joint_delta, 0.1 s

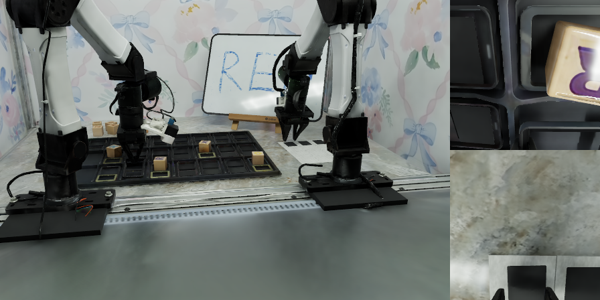R joints 4 97 54 -32 0 -2, 332 -283 28, 24 1 -97, 9 -100 1, 31. L joints -32 88 46 -45 -4 57, 211 177 29, 8 2 -100, -100 1 -8, 5. Camera -756 90 373, 93 -15 -32, -16 -99 0

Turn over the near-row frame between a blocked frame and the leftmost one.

R497512495518499497514 L500500500500500500522
